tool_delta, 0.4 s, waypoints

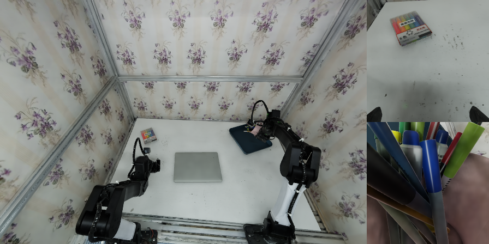R 494 741 624, 22 80 55, 53 -57 62, 86. L -224 786 460, -3 51 86, 100 7 0, 95. Camera 862, -2 71 70, 100 3 0

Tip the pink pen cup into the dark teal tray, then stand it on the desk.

R500502497499500500494 L500500500
